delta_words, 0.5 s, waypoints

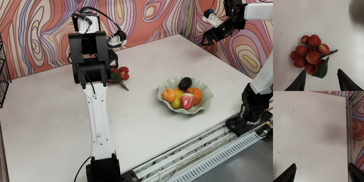R 350 492 969, -32 76 56, 79 -11 60, 94. L -101 519 807, 38 85 37, 58 9 -81, 56. Camera 659, 0 64 77, 100 -1 0

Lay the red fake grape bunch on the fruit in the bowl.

R right 0 open 1 L left 13 down 13 away 19 tipaway 2 ccw 2 close 1
